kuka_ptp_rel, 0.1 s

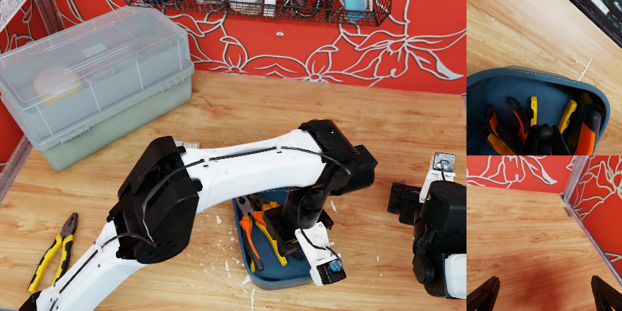R joints 5 83 16 44 22 -4, 356 -341 99, 88 -31 -37, -24 -95 21, 95. L joints -59 136 124 -88 6 90, 202 -64 82, -17 10 -98, -52 84 18, 15. Camera -109 1 724, 62 7 -78, 13 -99 1

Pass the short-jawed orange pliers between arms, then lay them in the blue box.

L: PTP_REL {A1 0.04, A2 -0.14, A3 -0.16, A4 -0.07, A5 -0.03, A6 -0.02}
L: GRIP(0.0)
